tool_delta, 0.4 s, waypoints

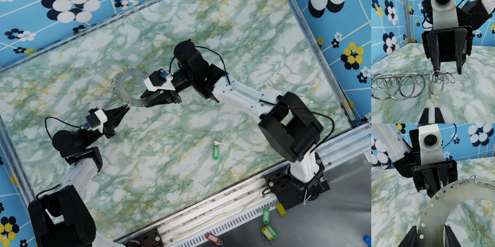R -115 691 101, -86 17 -49, -47 14 87, 27. L -188 712 77, 82 1 58, 58 1 -82, 6. Camera 815, 0 100 4, 100 0 0

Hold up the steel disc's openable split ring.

R478501502501498505473 L497499500500500500499
